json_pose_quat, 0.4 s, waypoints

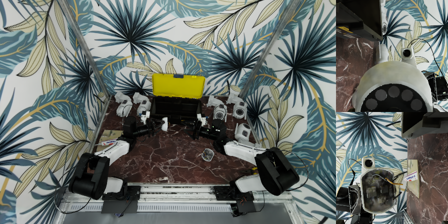R 309 -46 196, 42 90 -15, 0 -16 -99, 84. L 312 92 205, 39 -91 -14, -8 -18 98, 62. Camera -125 58 884, 62 0 -79, 0 -100 0
{"right": {"position": [0.309, -0.046, 0.196], "rotation": [0.633, -0.745, 0.139, -0.160], "gripper": 0.084}, "left": {"position": [0.312, 0.092, 0.205], "rotation": [0.633, 0.747, 0.097, 0.179], "gripper": 0.062}}

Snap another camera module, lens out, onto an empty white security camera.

{"right": {"position": [0.275, -0.085, 0.146], "rotation": [0.458, -0.850, 0.213, -0.149], "gripper": 0.085}, "left": {"position": [0.316, 0.148, 0.196], "rotation": [0.502, 0.837, 0.049, 0.211], "gripper": 0.050}}
